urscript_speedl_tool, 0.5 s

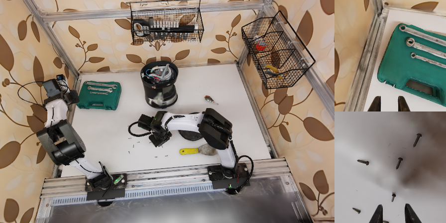R -54 915 360, -3 100 1, 79 2 61, 25. L -523 782 573, -19 71 67, 97 1 26, 19. Camera 956, -2 86 52, 100 2 0

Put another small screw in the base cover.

speedl(in_tool([0.001, 0.000, 0.021, 0.00, 0.00, 0.00]), a=5) # right
rq_move(185) # right
speedl(in_tool([0.000, 0.000, 0.000, 0.00, 0.00, 0.00]), a=5) # left
rq_move(204) # left
